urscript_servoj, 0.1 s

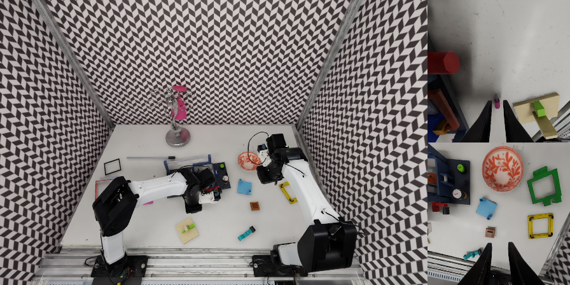R joints 6 80 72 -67 -3 -8, 288 -266 166, 25 8 -96, 25 -97 -1, 28. L joints -52 110 76 -56 0 28, 218 31 29, -1 0 -100, -98 -18 1, 18. Camera -107 -60 880, 63 0 -77, 0 -100 -1
servoj([0.0992, 1.3931, 1.2640, -1.1681, -0.0562, -0.1482]) # right
rq_move(176) # right
servoj([-0.9005, 1.9266, 1.3330, -0.9748, -0.0049, 0.4880]) # left
rq_move(204) # left

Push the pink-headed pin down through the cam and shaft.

rq_move(179) # right
servoj([-0.8952, 1.9385, 1.3203, -0.9429, -0.0020, 0.4759]) # left
rq_move(207) # left
